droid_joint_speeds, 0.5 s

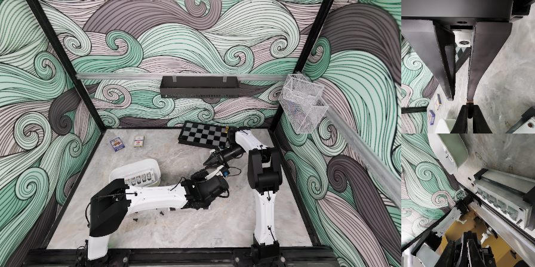R joints 8 127 102 -93 -66 4, 334 -99 169, -31 88 -36, -41 -47 -78, 16. L joints -67 115 83 -20 -55 14, 306 -84 160, 90 -2 -44, -40 -50 -77, 7. Camera -123 -65 854, 69 -1 -72, 0 -100 1

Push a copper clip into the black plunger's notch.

[0.00, 0.00, 0.00, 0.01, 0.00, 0.01, 0.81, 0.00, 0.00, 0.00, 0.00, 0.00, 0.01, 1.00]
